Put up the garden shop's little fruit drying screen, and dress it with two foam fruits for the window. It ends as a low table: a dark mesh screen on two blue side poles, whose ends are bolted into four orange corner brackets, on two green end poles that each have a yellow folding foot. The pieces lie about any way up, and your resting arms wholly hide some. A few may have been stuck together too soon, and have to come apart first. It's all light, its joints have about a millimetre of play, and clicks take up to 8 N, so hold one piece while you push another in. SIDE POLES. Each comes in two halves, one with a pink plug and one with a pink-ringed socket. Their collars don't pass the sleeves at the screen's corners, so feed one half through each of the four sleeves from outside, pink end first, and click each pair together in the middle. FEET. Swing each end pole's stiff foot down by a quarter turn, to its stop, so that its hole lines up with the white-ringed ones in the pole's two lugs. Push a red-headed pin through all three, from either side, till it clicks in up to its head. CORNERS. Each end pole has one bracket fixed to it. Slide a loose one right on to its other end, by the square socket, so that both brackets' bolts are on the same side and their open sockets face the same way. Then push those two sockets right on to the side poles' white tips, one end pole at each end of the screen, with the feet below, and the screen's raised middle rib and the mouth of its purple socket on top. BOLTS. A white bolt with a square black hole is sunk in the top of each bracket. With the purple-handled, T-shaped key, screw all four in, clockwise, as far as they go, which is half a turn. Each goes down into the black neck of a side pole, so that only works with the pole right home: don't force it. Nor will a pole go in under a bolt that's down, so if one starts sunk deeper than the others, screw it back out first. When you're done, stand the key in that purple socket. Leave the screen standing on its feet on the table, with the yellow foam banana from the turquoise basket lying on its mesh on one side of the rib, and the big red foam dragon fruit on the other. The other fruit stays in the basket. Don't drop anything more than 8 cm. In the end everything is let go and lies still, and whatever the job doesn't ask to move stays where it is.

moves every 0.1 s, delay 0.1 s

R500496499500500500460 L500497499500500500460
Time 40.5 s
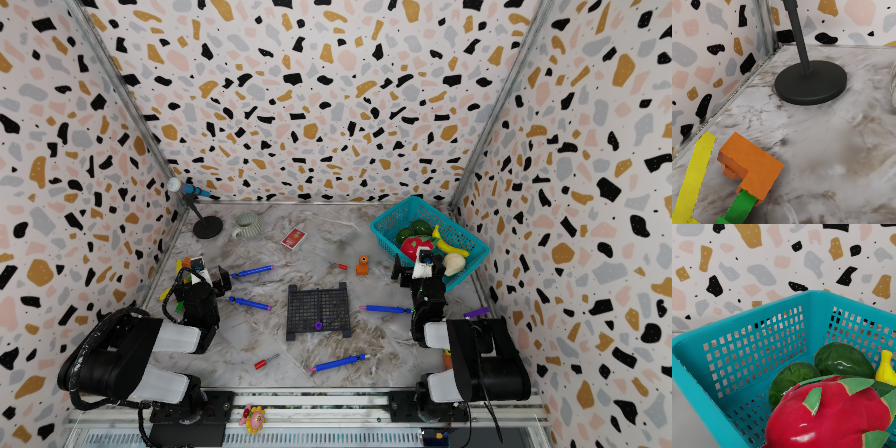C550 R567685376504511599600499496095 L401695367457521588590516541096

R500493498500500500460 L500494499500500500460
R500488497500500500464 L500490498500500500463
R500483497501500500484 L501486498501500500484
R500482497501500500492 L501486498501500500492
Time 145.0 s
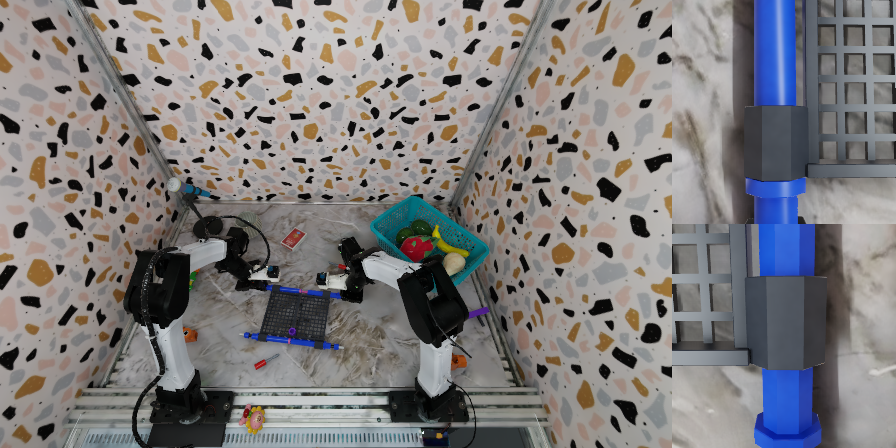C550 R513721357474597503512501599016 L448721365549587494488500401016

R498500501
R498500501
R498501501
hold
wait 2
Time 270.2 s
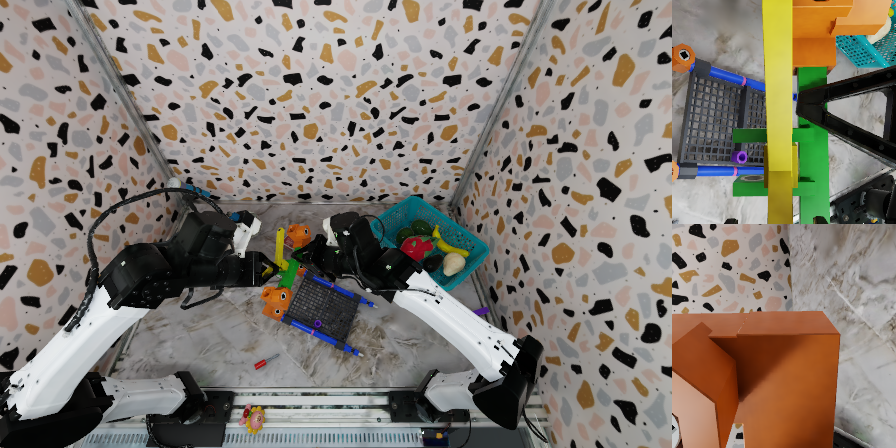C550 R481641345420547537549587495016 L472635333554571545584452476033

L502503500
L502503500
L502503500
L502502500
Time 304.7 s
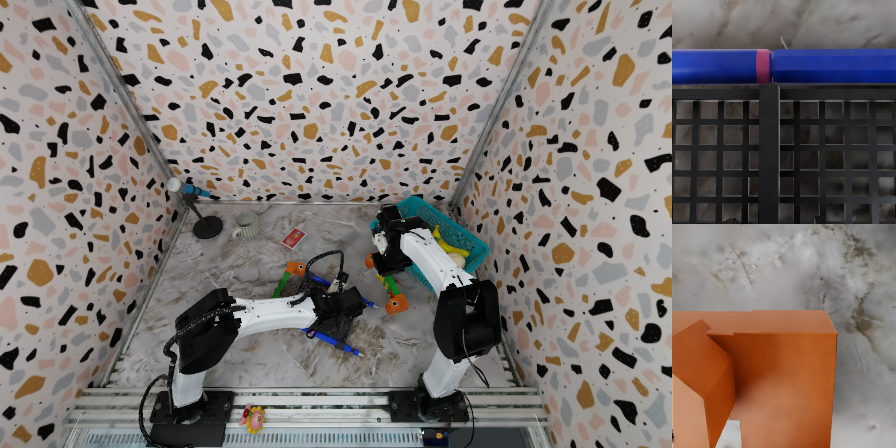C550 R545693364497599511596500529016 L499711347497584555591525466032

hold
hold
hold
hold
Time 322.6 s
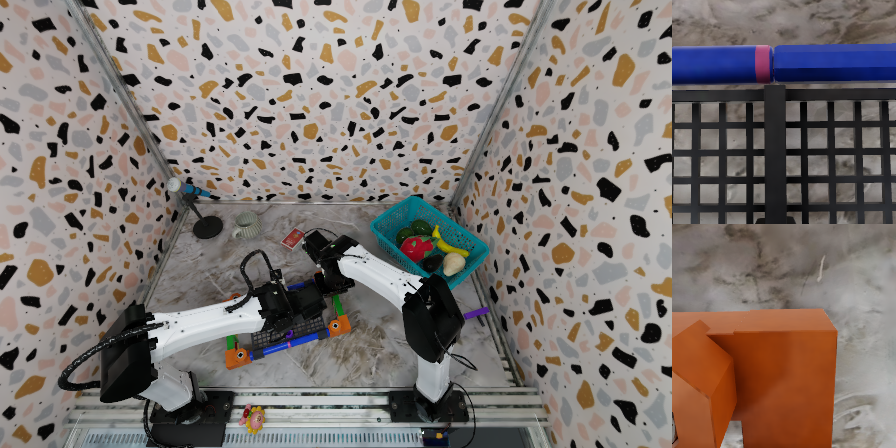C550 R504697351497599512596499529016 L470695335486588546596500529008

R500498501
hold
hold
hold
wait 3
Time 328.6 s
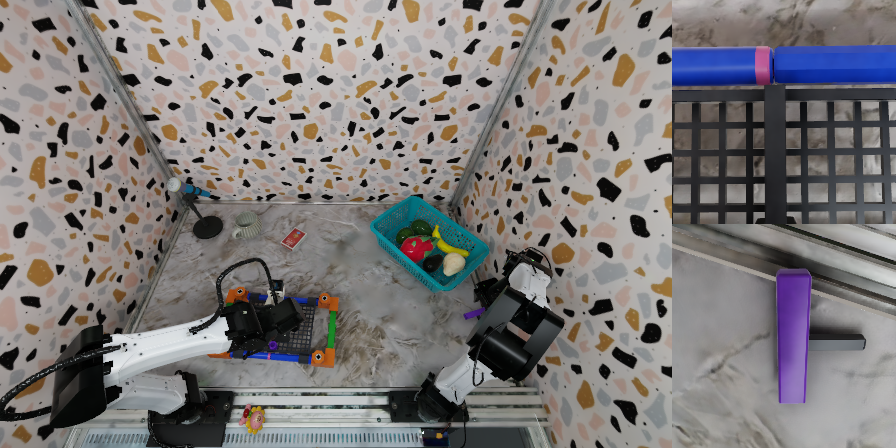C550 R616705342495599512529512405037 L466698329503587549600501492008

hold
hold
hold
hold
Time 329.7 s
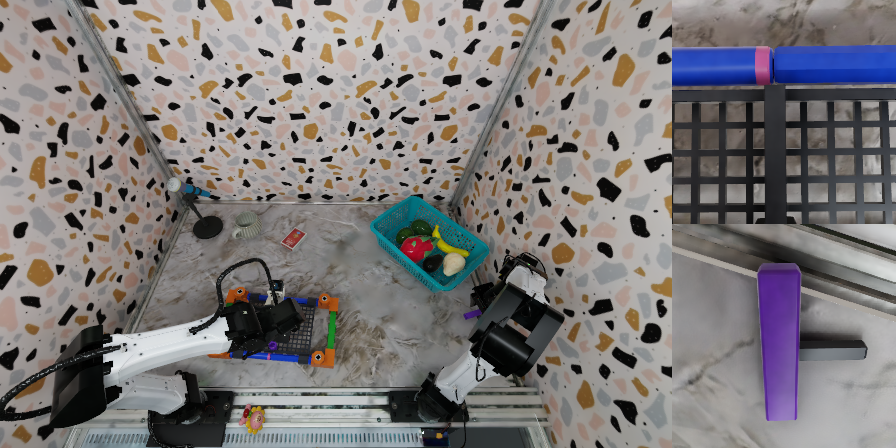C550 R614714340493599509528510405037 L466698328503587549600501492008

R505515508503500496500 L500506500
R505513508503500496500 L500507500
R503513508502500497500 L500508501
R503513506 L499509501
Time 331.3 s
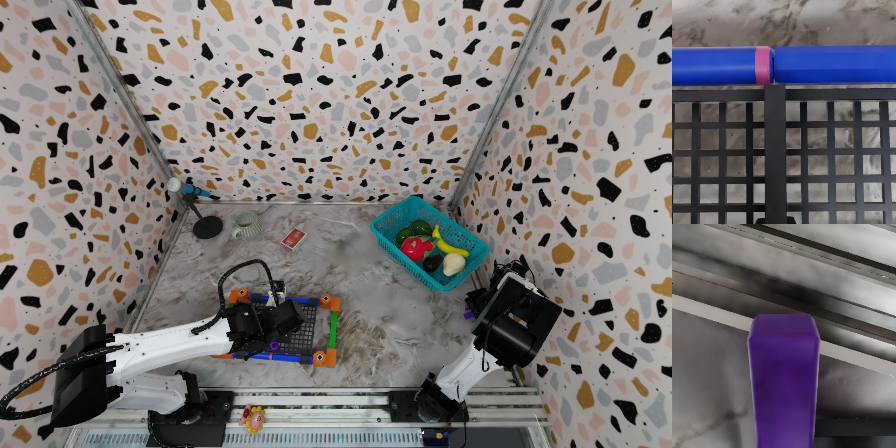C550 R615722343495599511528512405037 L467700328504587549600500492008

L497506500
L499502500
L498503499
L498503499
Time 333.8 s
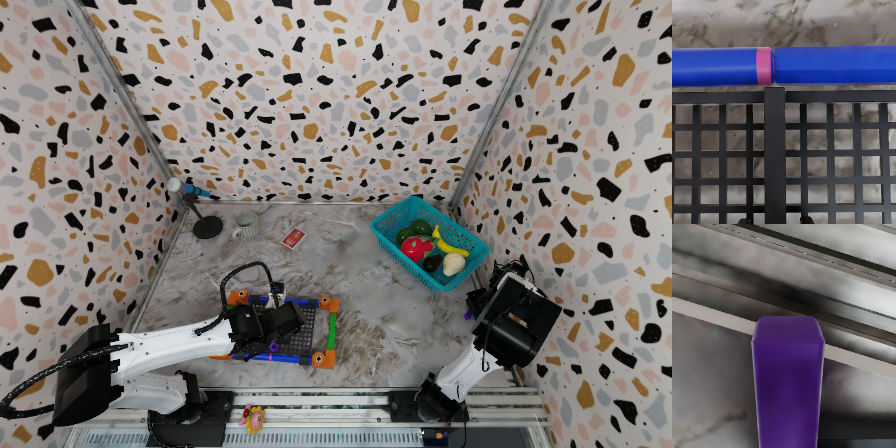C550 R616722343496599511528512405018 L467701328503587549600501492022

R500500500500500500490 L500501498
hold
L500501498
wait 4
R500492501 L500496497
R501485501 L500492496
R501476503502499499490 L499488495500499500500
R503468506504499498490 L500485494
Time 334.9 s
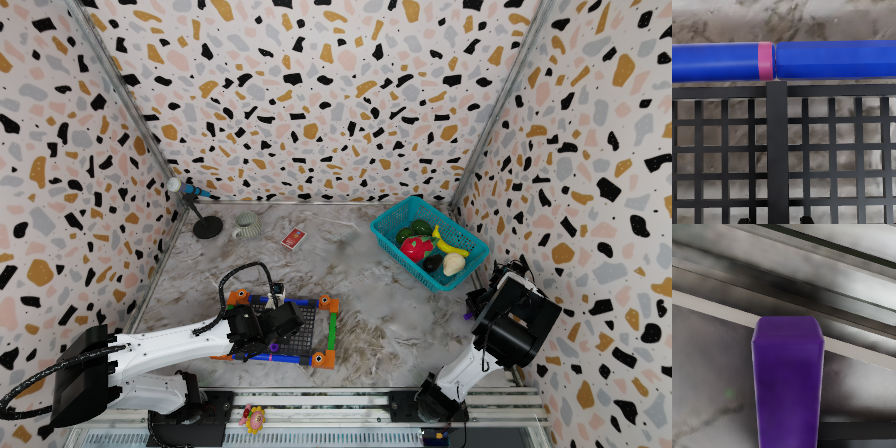C550 R615719342495599510528511405018 L466701327503587548600502491022

R502458516509495496490 L502481492
R499452524513491495490 L503477492
R492441535521484493490 L502474491502498498500
R487433543527479492490 L500473491502497499500
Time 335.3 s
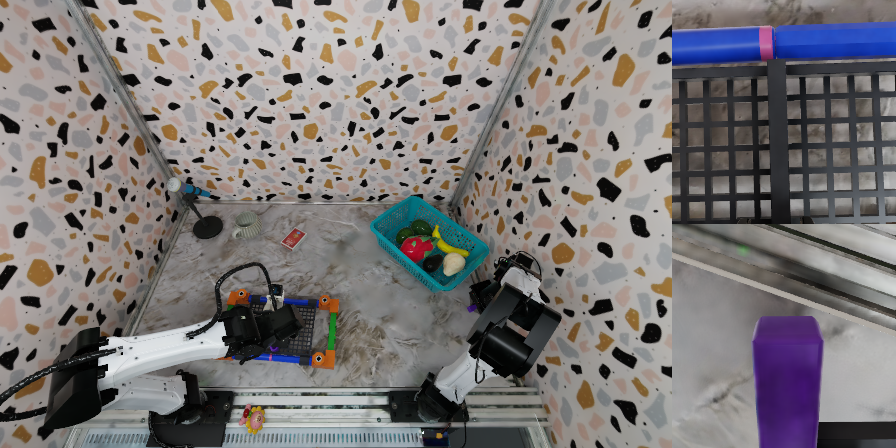C550 R614705348499597522537521409018 L466696324504588548599501489022

R481428548531474490490 L506472498501493494500
R478425551533472489490 L512472505501488488500
R470431555533469488490 L521472516501483480540
R465434559534468487490 L528473522500480474540
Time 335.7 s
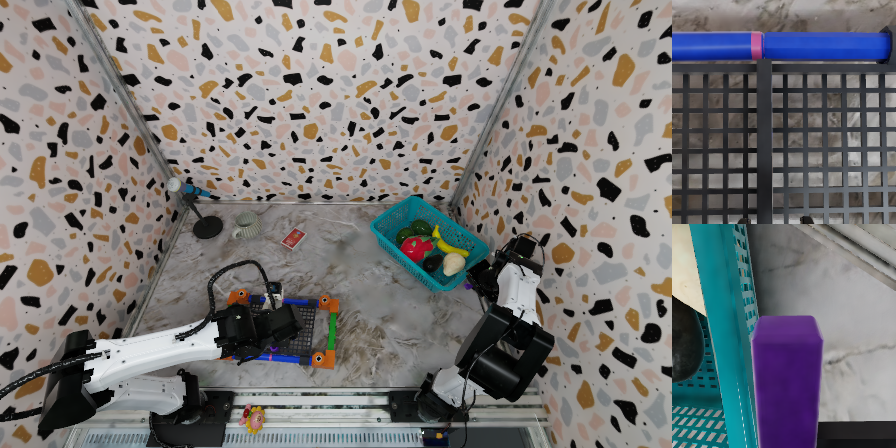C550 R606688359498589545557538427018 L469690324508587549600493496040

R457440562533467487490 L533471530499478469540
R453442563534467487490 L538469534499478466540
R448445562533468488490 L540466537499479464534
R444445560534469489490 L540465539500480464514
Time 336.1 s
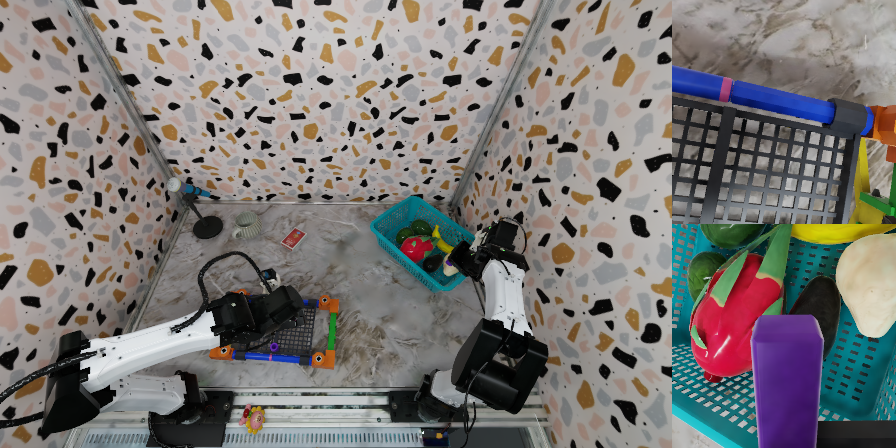C550 R589677373486577562579547460018 L476684333521583551593467517101

R439448555533471491490 L538461541500481463500
R436450551532471493490 L537457542501482463500
R432454545531473494490 L534454543501483463500
R430459541530473496490 L532451543502485464500
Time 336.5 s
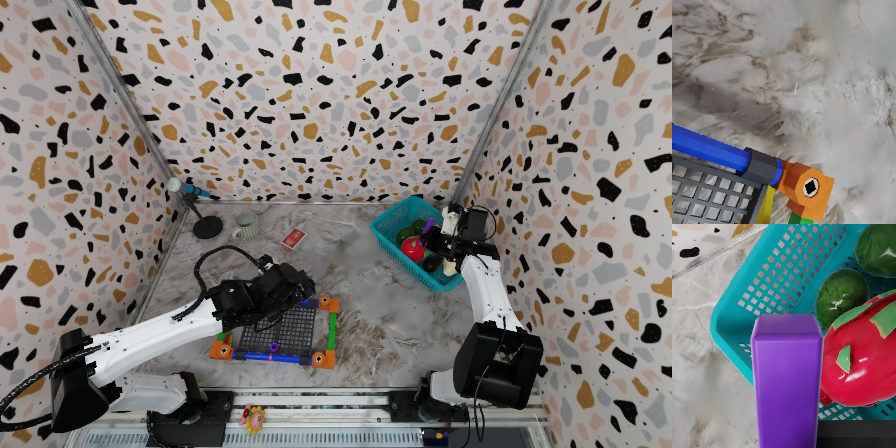C550 R567668385469563572588548496018 L482676344534575557574441533103

R426464535528474497490 L529449544503486464500
R425469530527475499490 L526447544504487464500
R423470522526475500490 L523445544504488465500
R423470516526475501490 L520442543505489465500
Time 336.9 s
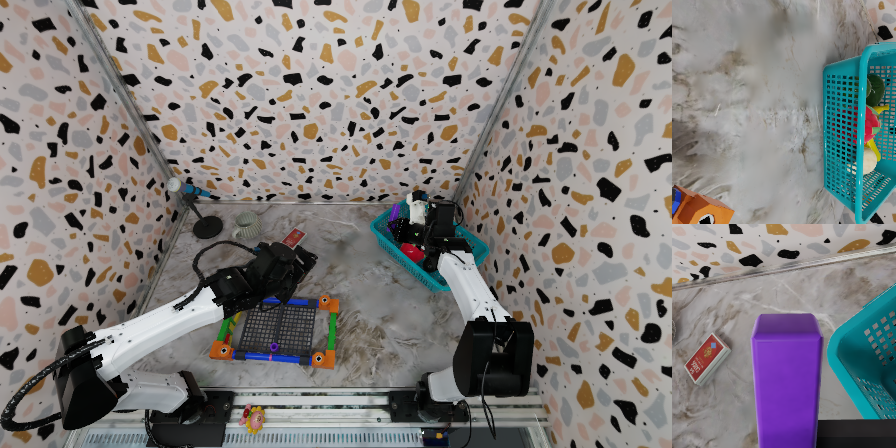C550 R538662391448548570584545532018 L487665357545562564546422542103

R422470508526476502490 L518439543506491465500
R422470503525476504490 L515438542507492466500
R423470496525477505490 L513440539507493468500
R426470492525478506490 L512442536508494470500
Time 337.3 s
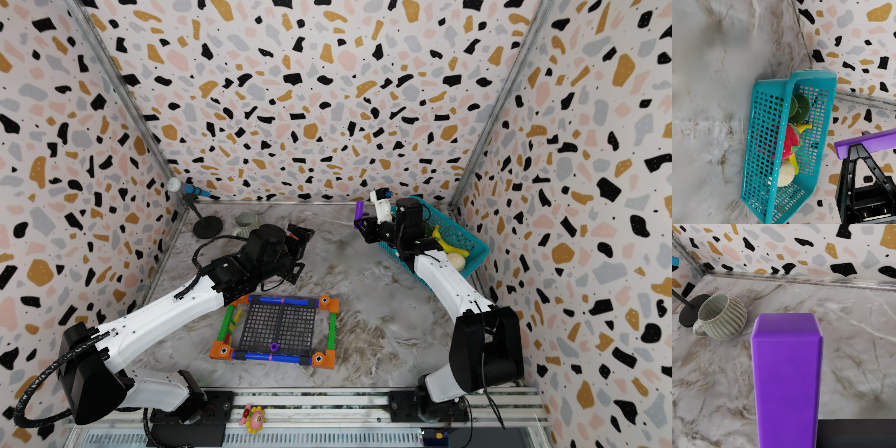C550 R512659388430536561571541557018 L488655368552547571520412543103

R438472490523481506490 L515452532507497476500
R449472490521484506490 L518462530507498481500
R470475497517490505490 L516469522506500486500
R485479502514494504490 L512472515506500489500
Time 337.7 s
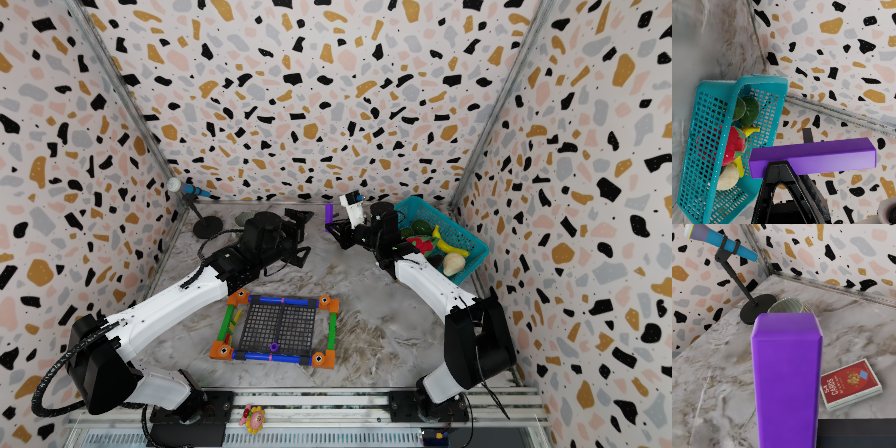C550 R497656383420527553560536571018 L490651375555541573509410543103

R495483505511497503490 L507471510506500491500
R497486506509498503490 L507470509506500491500
R498487506509498503490 L506472509506500491500
R498487506509498503490 L506473509506500492500
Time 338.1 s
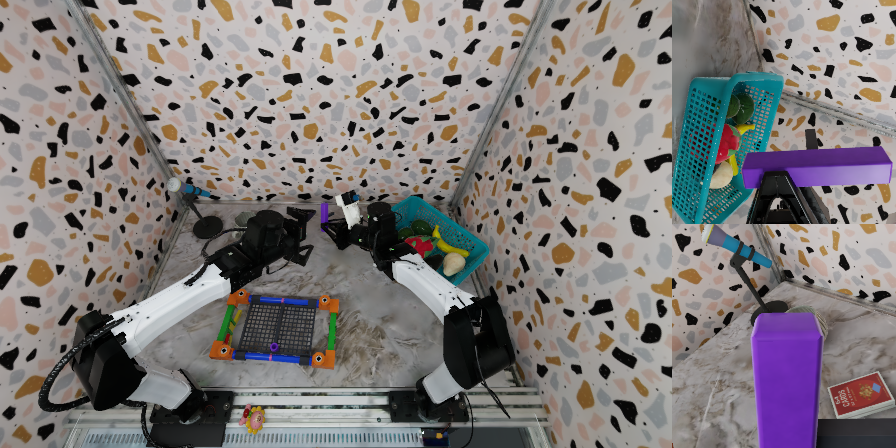C550 R497655383419525553559535573018 L491649375556538574506409541103

R498488505508499502490 L505478508505499493500
R498489503506499502490 L504486505503500496500
R499491502505500501490 L502494502
R500494502503500501490
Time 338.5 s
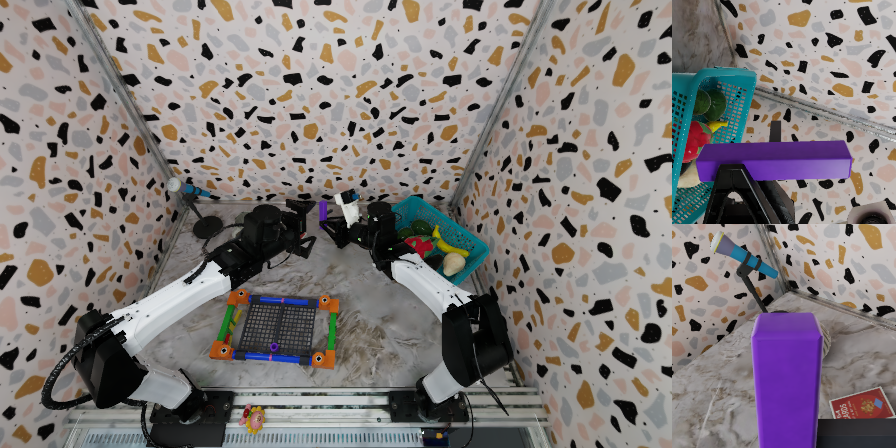C550 R496652383418521553557532576018 L492644377557532575502408538103

R500497502
hold
hold
hold
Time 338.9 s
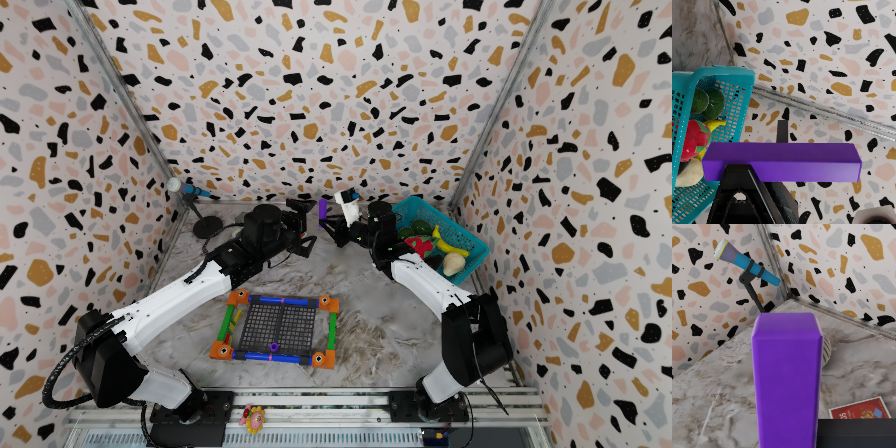C550 R496652384418520553557531576018 L492644377557532575502408538103

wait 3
L505505508501499500500
L509508514
L512509517
L511505515
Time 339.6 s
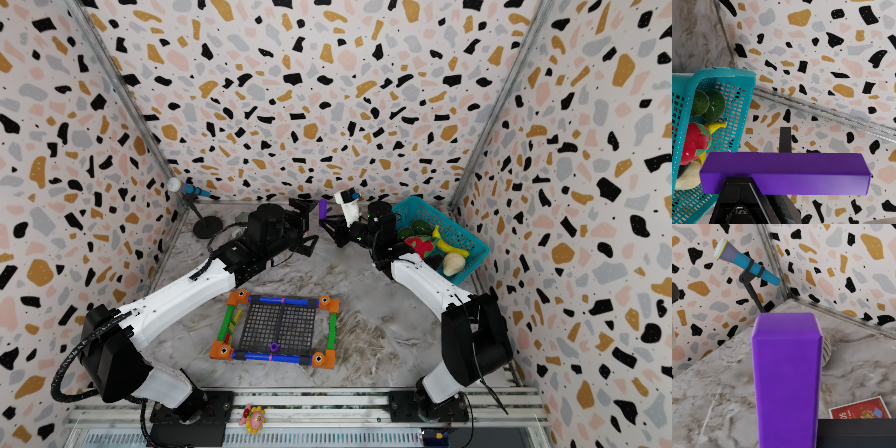C550 R496652384418520553557531576018 L495647380557534575503408539103

L509499512503500499500
L507495510503500498500
L506496508503500499500
L505498506
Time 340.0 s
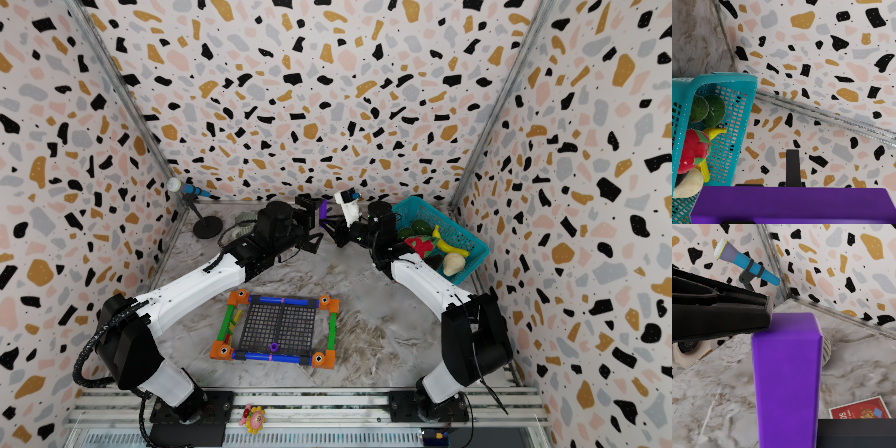C550 R496652384418520553557531576018 L497648384557533576502408538103

L505499506
L505499506
L506499507
L504499505
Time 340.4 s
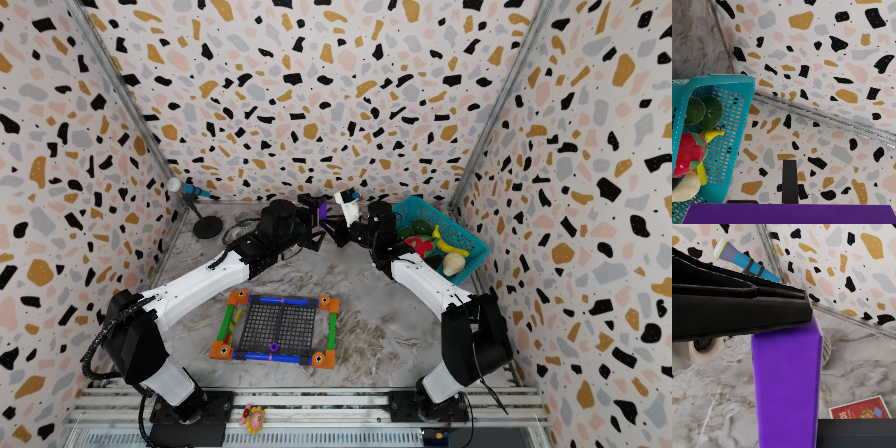C550 R496652384418520553557531576018 L499649386557532576502408538103

L503498503
L501498501
L501497501
L501497501
L501498501
L501498501
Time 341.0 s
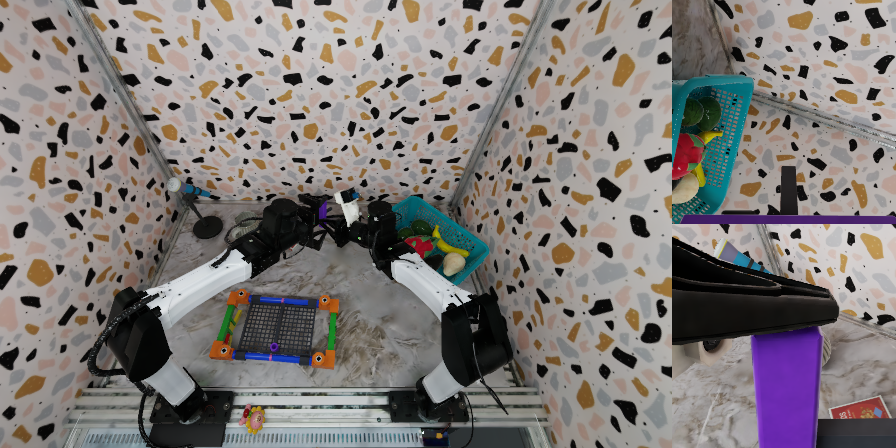C550 R496652384418520553557531576018 L499648386557532576502407538103

hold
hold
hold
hold
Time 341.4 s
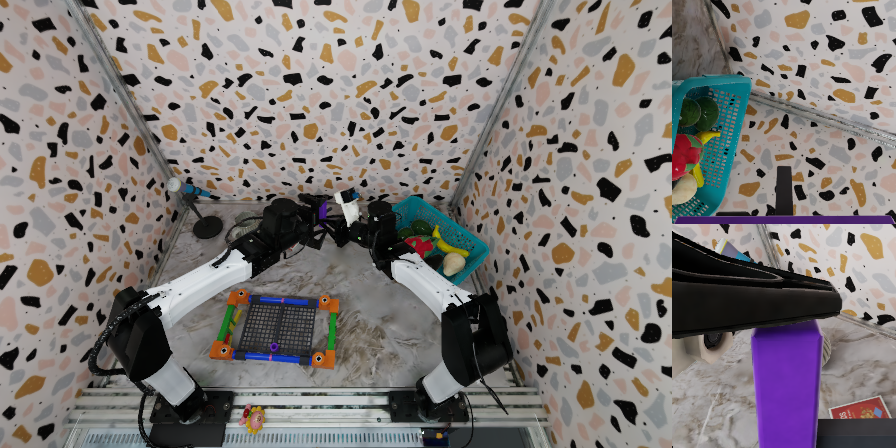C550 R496652384418520553557531576018 L499648387557531576502407537103

L500500500500500500469
L500500500500500500469
L500500500500500500483
L500502499500500500489
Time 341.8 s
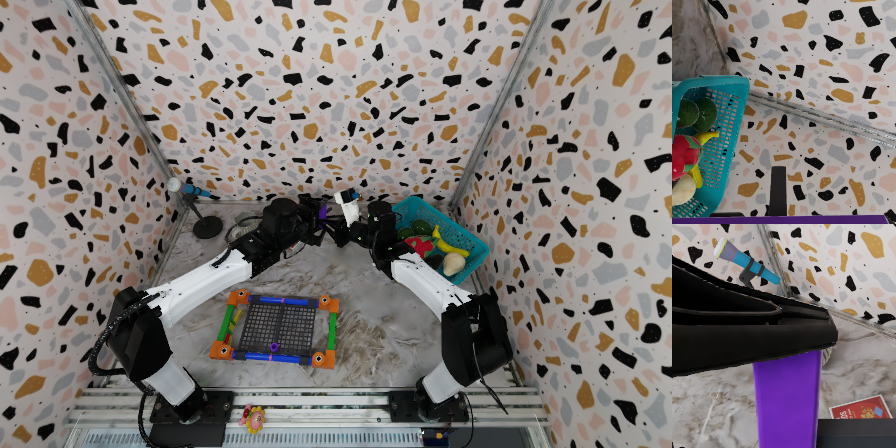C550 R496652384418521553557532576018 L499648387557531576502407536083

L500502499500500500489
L500501499500500500489
hold
hold
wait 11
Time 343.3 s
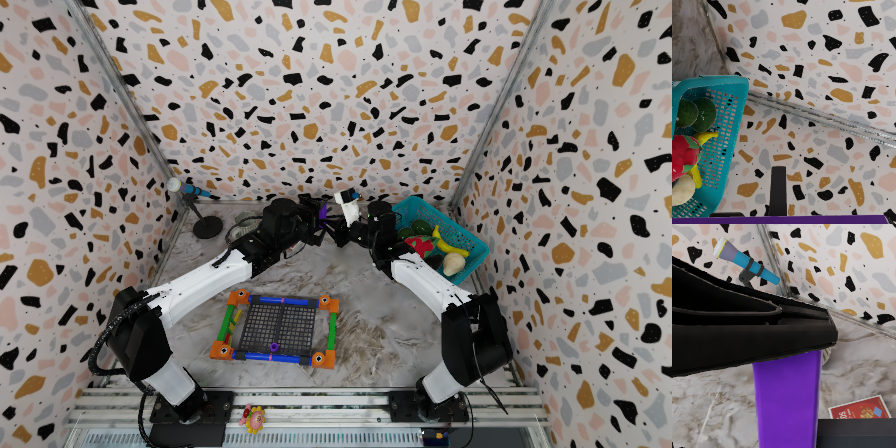C550 R496652384418521553557531576018 L499648387557530576502407536083

hold
L499502499
hold
L499501499
L499502499
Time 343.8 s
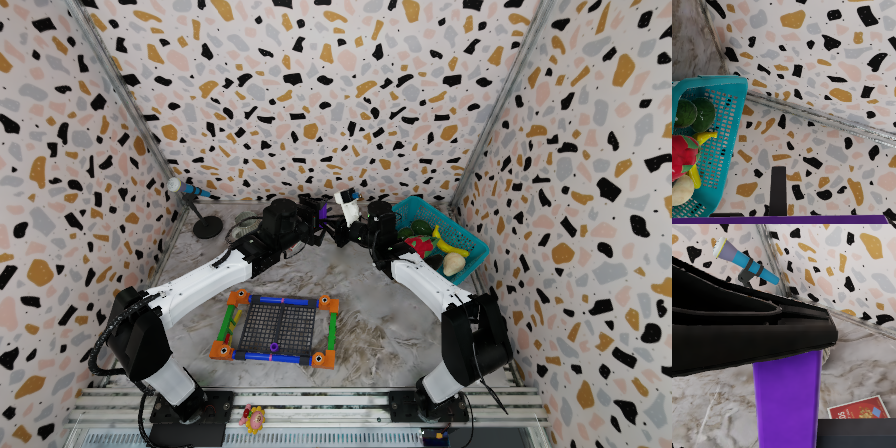C550 R496652384418521553557531576018 L499648387557530576501407536083

L499502499
L499502500
L499502500
L499502499
hold
L499502499
hold
R500500499500500500516
R500500499500500500516
R500500499500500500512
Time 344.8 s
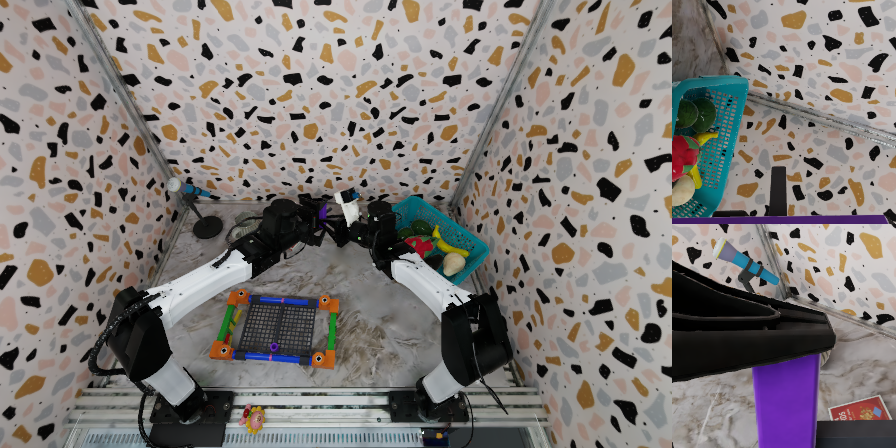C550 R496652384418520553557533575032 L499649387557531576502407537083

L500496500
L501495500
L501496500
R505500495 L501495500
R509499492502499498500 L501495500
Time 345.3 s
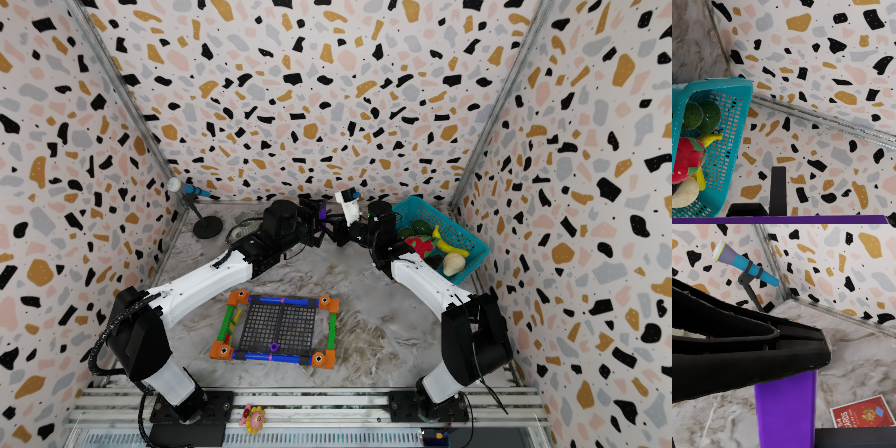C550 R496652384418520553557533575032 L499649387557531576502407537083

R515498488 L501495500
R518495484 L502494500
R521495479 L502492501
R522499476498497498500 L502491502503501497490
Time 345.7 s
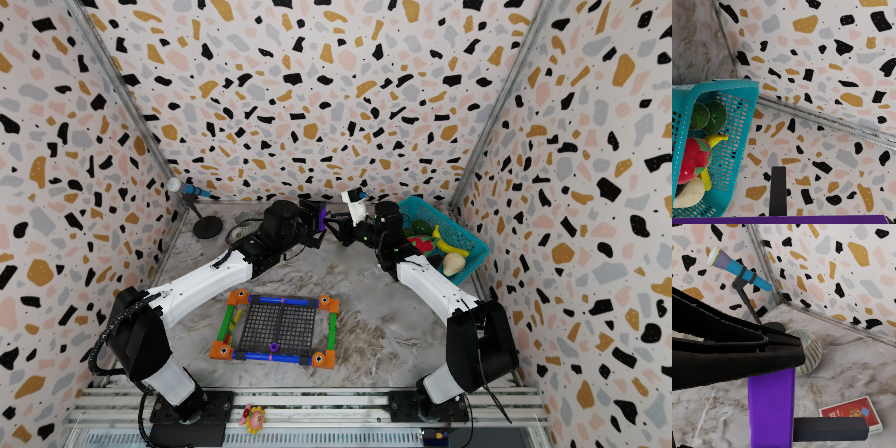C550 R502648383419518556559530575032 L499651386556533576503408538083

R532506489492503495540 L508501498498502502490
R539510503487509492540 L514512495493504508490
R547514516483516489540 L518528488487506515490
R552513523480521487529 L522549481480509522490
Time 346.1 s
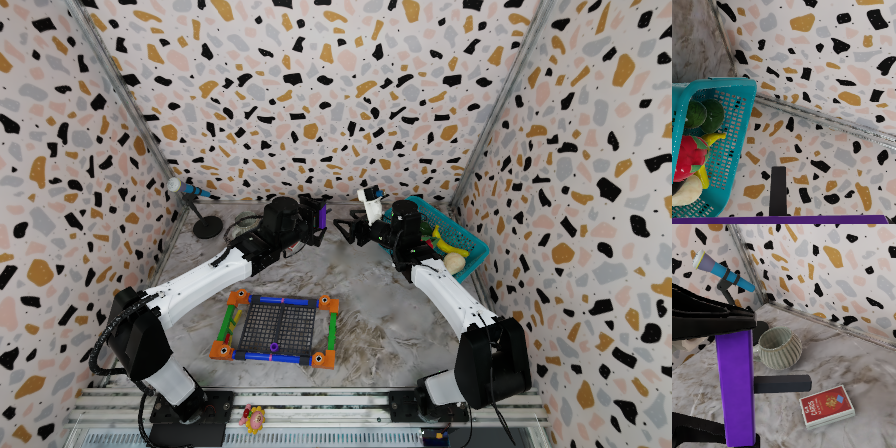C550 R514646384426524563567530568080 L500647386556535575505408539083

R558518522478523486519 L519567471475511528490
R563529520474525485505 L514574466473511532490
R567543511471525484500 L505570459472511533490
R568547503470524483500 L499566454473511533490
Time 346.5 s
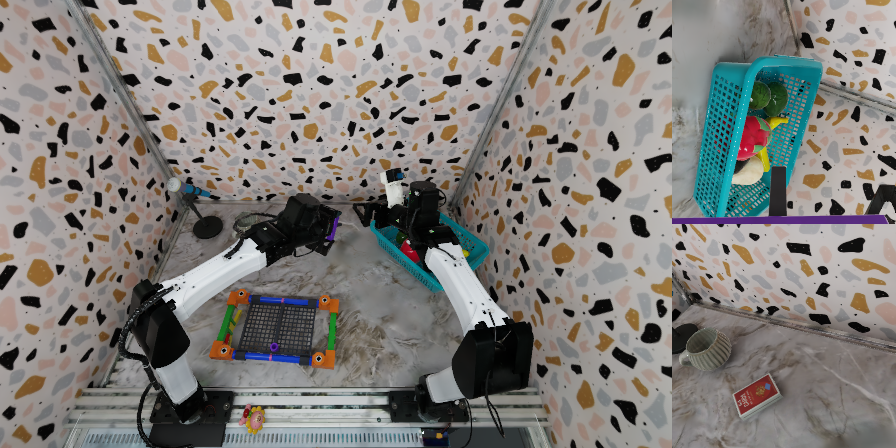C550 R536646395451544576587528540099 L508660377552565556533425557083

R567549493470523483500 L491561448472512533490
R567548488471522483500 L485560444472512534490
R565549480471520484500 L479555441472512535490
R564549476471519485500 L474552438471512536490
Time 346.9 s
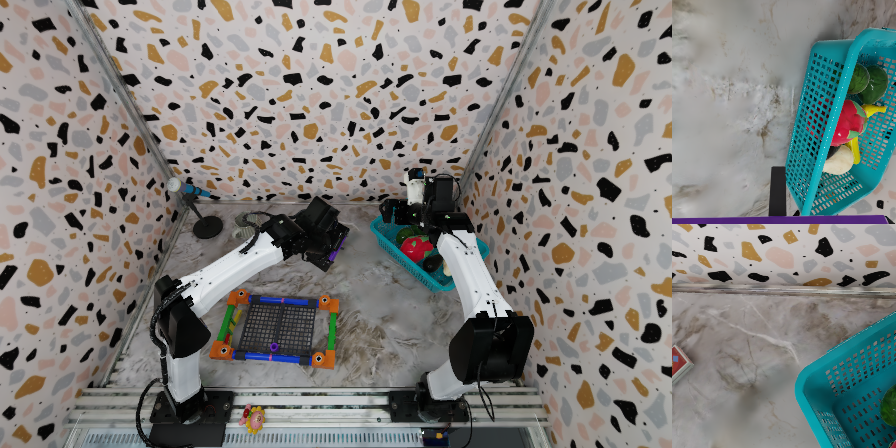C550 R555654395475563574597521515099 L509668366540584538553445565083

R560547471471517485500 L468547437472512536490
R556543468472516486500 L463542438472511536490
R546536468475513488500 L463542446474509534490
R537531469477510490500 L466542455476507532490
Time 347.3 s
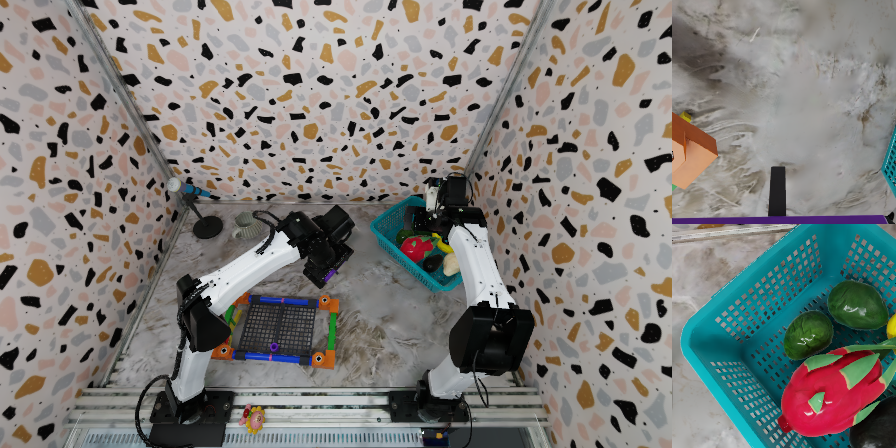C550 R574663390499579561599508493099 L505675352521596516570474566083

R522523475483505494500 L472537467481505525490
R510517482487502497500 L476529475485503519490
R502514486490500499500 L480520481489502514490
R499512489492499500500 L484515485492501511490
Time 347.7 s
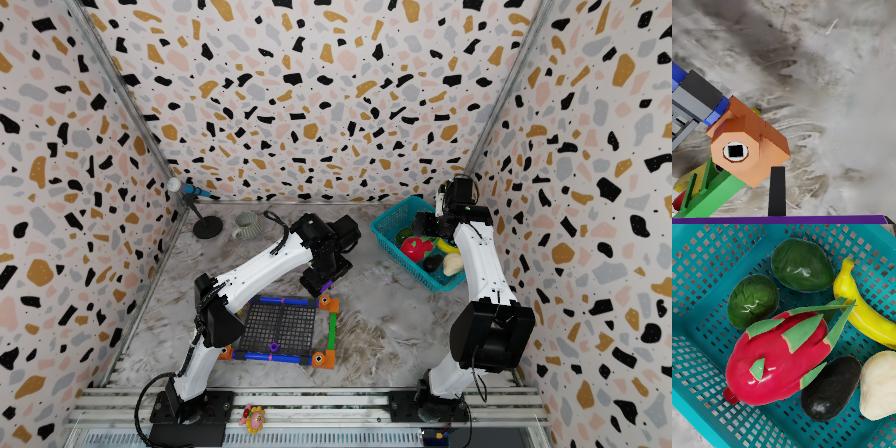C550 R580666387506584554599501487099 L501680347509599506574489566083

R498511490493499500500 L486515487493501510490
R498511491493499500500 L487515487493501510490
R498510492494499500500 L489515488493501509490
R498508495495499501500 L491513491494501508490
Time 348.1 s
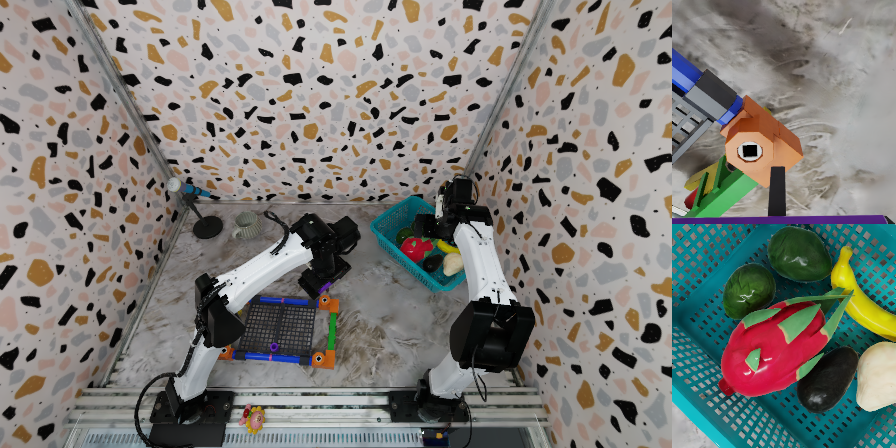C550 R580668385507586551599500487099 L500681345505600503575494566083

R498504497 L493509494496501505490
L495503496498500503490
L497500497
R499498501 L497499498
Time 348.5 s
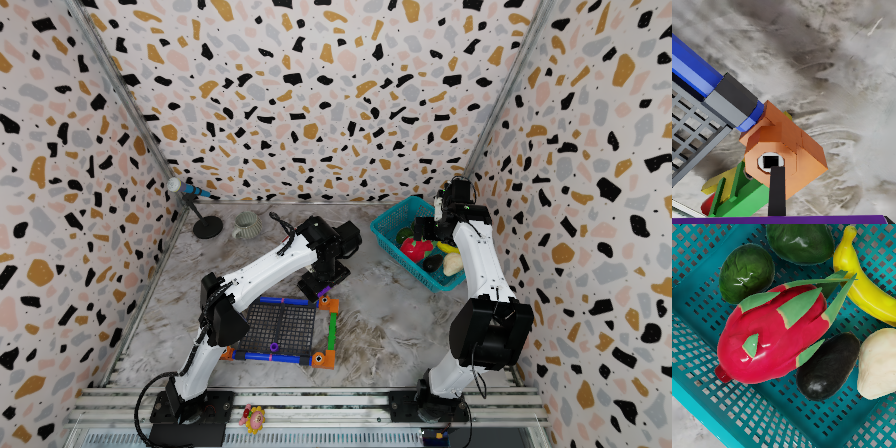C550 R580669384506588548599500487099 L499684344501600500576499565083

R499498501 L497499498
R499498501 L497499498
L497499499
L497499499
L497499499
L497499498
L497499498
L497499499
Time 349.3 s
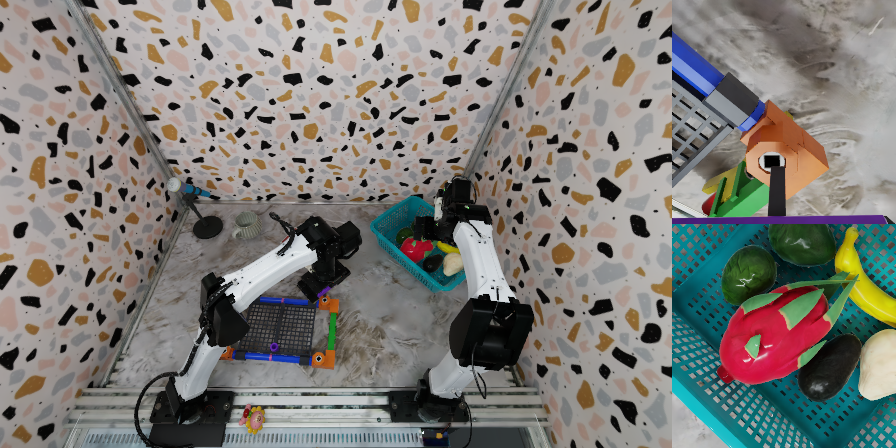C550 R579669384505587548599501488099 L499684344501600499576499565083

L497499498
L497499498
L497500499
L497500499
L497500498
L497501498
L496504497
L497504498
L499501499
L503495502503500496490
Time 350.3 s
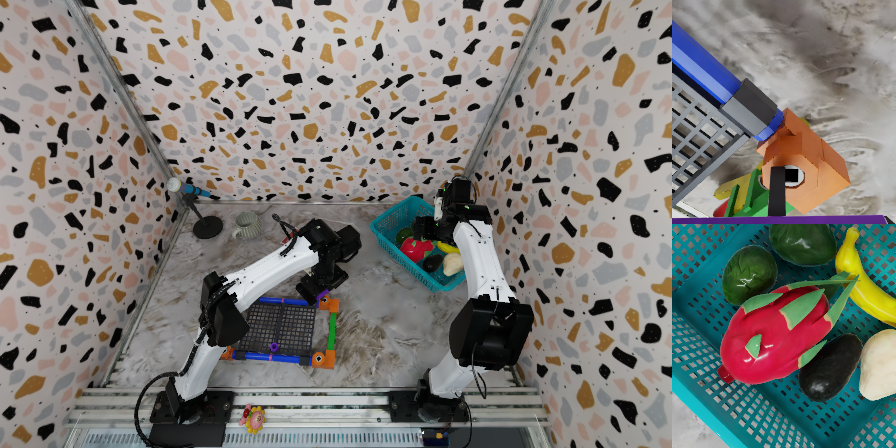C550 R579669384505587548599501488099 L497687342497600496576505565083

L505495503503500496490
L507495504503500495490
L508495506504500495490
L508495506504500495490
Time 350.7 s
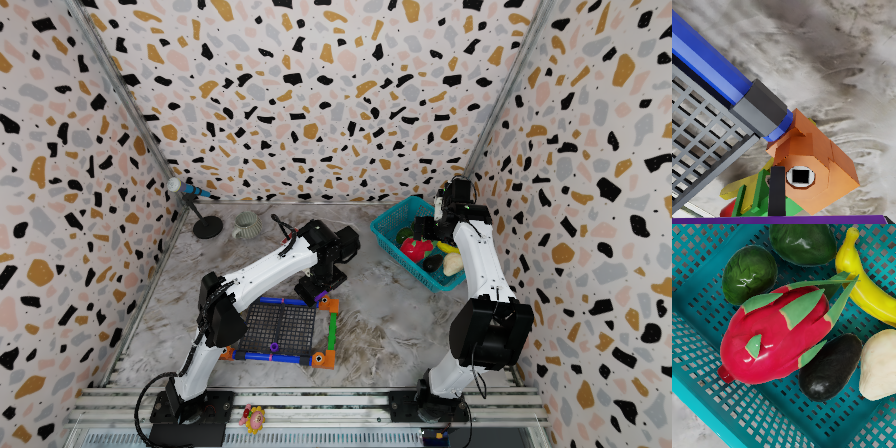C550 R579669384505587548599501488099 L496686342497600496576505565083

L508495506504500495490
L508495506504500495490
L508497506503500495490
L508499506503500496490
L506501504
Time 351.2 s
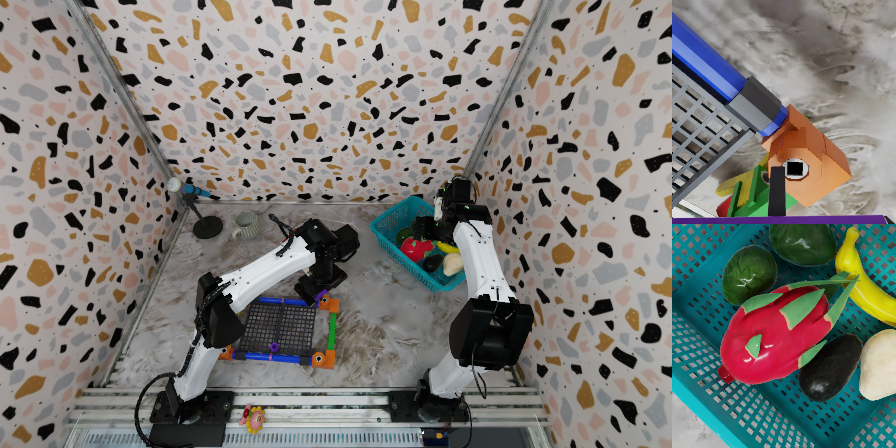C550 R579669384505587548599501488099 L497685343500600499576501565083

L504501503
L502501501
hold
hold
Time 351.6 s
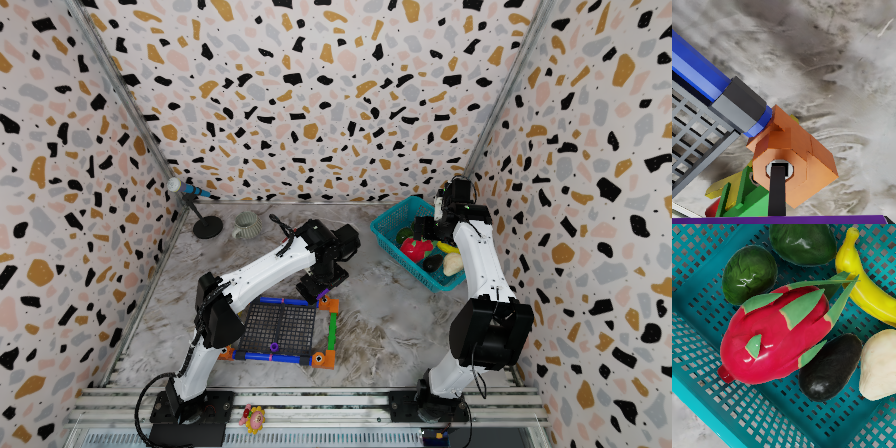C550 R579669384505587548599501488099 L498686343501600499576499565083

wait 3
L500500498499500500490
L500501498
L500502498
L500504498
L501505499
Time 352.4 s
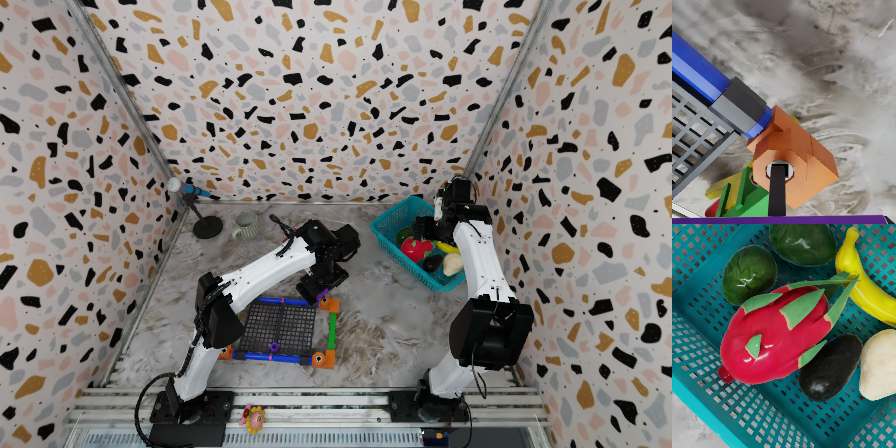C550 R579669384505587548599501488099 L498686343500600499576500565083

L502505499
L503506500
L503505500
L503505500
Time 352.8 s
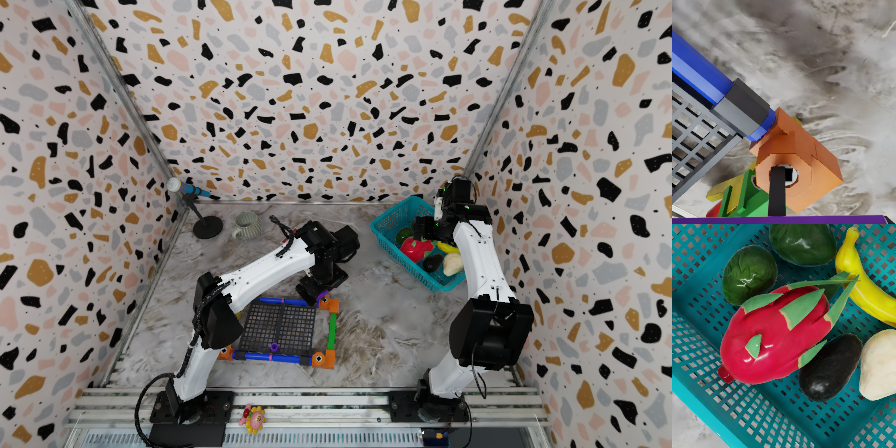C550 R579669384505587548599501488099 L498687343501600499576500565083

L503505500
L503505500
L503505500
L503505500
L502505500
L501505499
L501505499
L501505499
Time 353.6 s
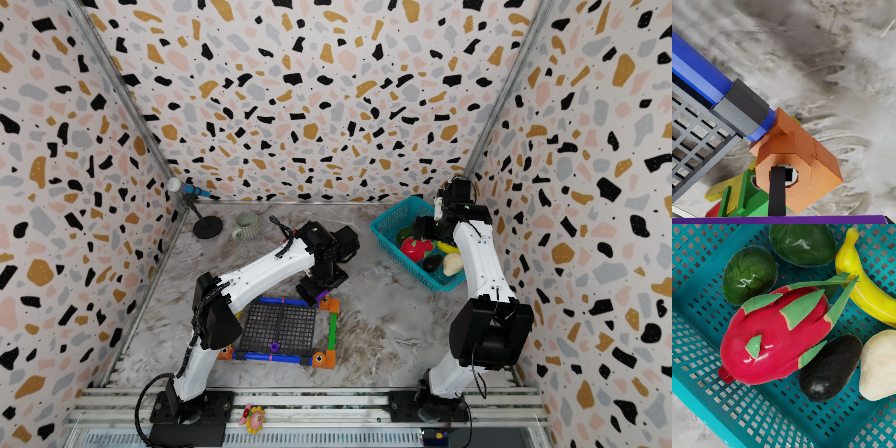C550 R579669384505587548599501488099 L498687343501600500576499565083

L500505499
L499511500
L498518501500500500490
L498518501
L500522502
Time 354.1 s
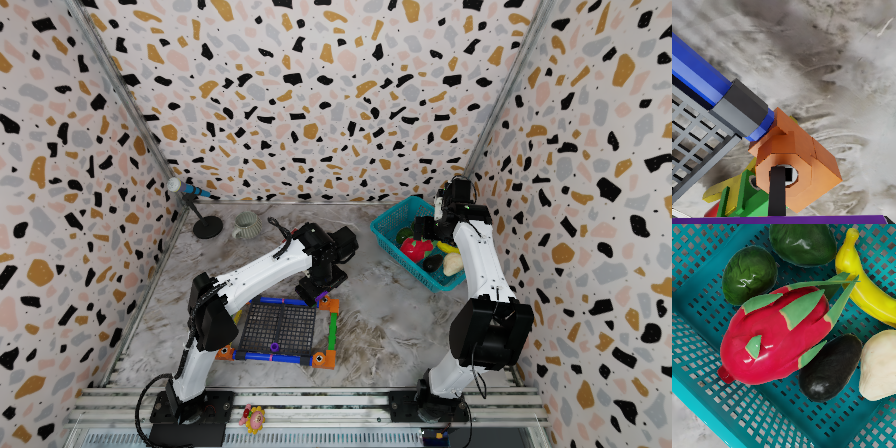C550 R579669384505587548599501488099 L497687343504600502576495565083

L501526503498500502490
L500529502497500503490
L499532502496500504490
L499535502496500505490
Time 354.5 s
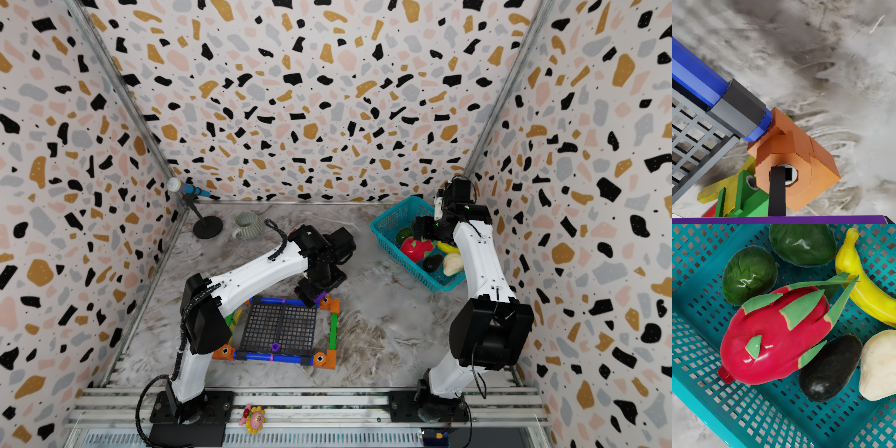C550 R579669384505587548599501488099 L498687343508600504576492565083

L498537502495500506490
L498537501495500507490
L500537502495500507490
L500537501495500507490
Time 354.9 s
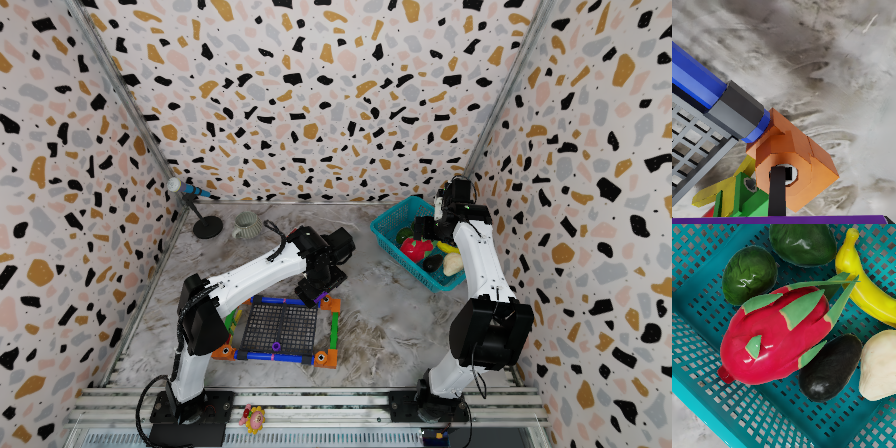C550 R579669384505587548599501488099 L498687343508600504575491565083

L500538501494500507490
L500538501494500507490
L500538501494500507490
L500538501494500507490
L500538501494500507490
L500538501494500507490
L500538501494500507490
L500538501494500507490
L500538501494500507490
L499518501497499507490
L498498501499499506490
L499497501499499507490
L500496502499500506490
L498495502499499506490
